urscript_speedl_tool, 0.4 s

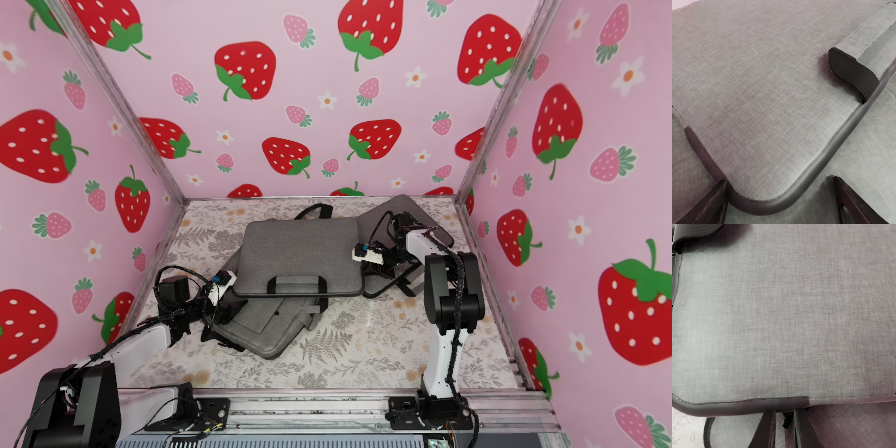R 80 820 471, -67 74 3, 2 -1 100, 15. L -314 806 384, 58 56 60, 70 4 -71, 71. Camera 879, -2 78 63, 100 2 0

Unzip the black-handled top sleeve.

speedl(in_tool([0.007, 0.004, 0.008, 0.00, 0.00, 0.00]), a=5) # right
rq_move(212) # right
speedl(in_tool([0.000, 0.001, -0.001, -0.01, 0.01, -0.01]), a=5) # left
rq_move(61) # left
